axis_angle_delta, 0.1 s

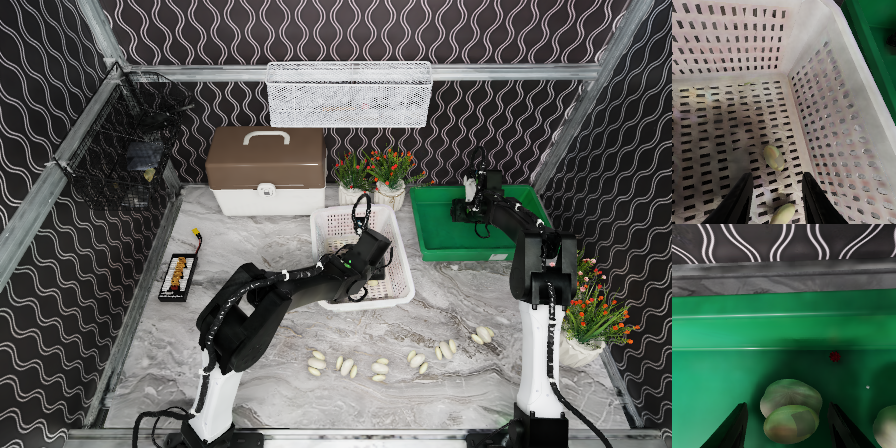R 624 -319 21, 63 5 -78, 0 -100 -6, 58. L 417 -23 74, 68 -24 -69, -12 -97 22, 37. Camera -124 56 884, 63 0 -78, 0 -100 0

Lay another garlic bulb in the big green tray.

right position: -4.8 1.8 7.8; rotation: -0.05 -0.99 -0.13 1.4; gripper: 5.9
left position: 1.6 3.6 8.4; rotation: -0.84 -0.47 0.26 15.7; gripper: 3.8
